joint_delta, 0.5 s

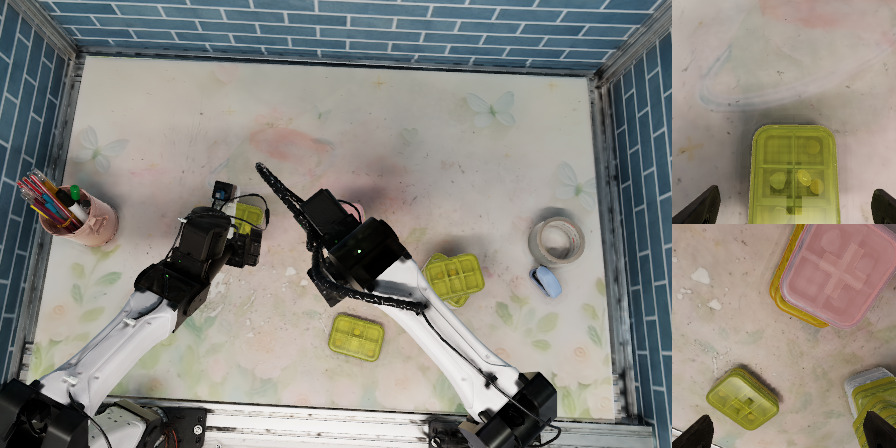R joints 43 112 106 -80 4 5, 289 -51 153, 8 0 -100, 61 -79 5, 88. L joints -22 91 47 -8 -7 -10, 370 173 68, 62 -12 -78, -19 -98 0, 88. Camera 174 -27 948, 23 1 -97, 5 -100 0

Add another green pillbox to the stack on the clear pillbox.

R569376261616480305501 L500500500500500500501
